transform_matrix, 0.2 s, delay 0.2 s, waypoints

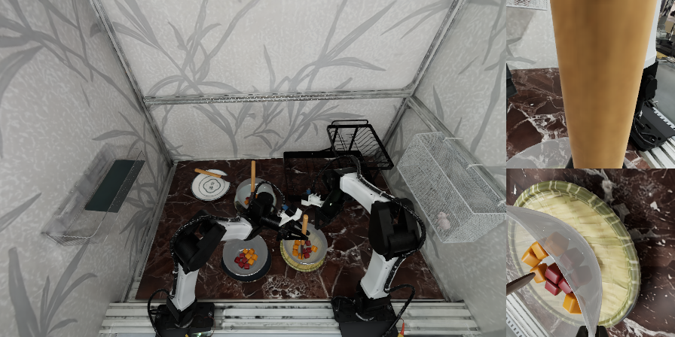R 268 -197 97, -29 37 -88, 57 -67 -47, 5. L 202 -125 166, -45 -89 -7, -89 43 16, 17. Camera -132 36 904, 67 1 -75, -3 -100 -4
right matrix: 0.769 0.572 -0.286 0.268 0.639 -0.673 0.373 -0.197 0.021 -0.469 -0.883 0.097; gripper: 0.005
left matrix: 0.108 -0.888 -0.447 0.202 -0.135 0.432 -0.892 -0.125 0.985 0.156 -0.073 0.166; gripper: 0.017

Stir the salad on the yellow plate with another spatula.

right matrix: 0.773 0.568 -0.283 0.268 0.635 -0.682 0.364 -0.197 0.014 -0.460 -0.888 0.097; gripper: 0.001
left matrix: -0.040 -0.881 -0.472 0.211 -0.063 0.474 -0.878 -0.163 0.997 -0.005 -0.074 0.149; gripper: 0.000
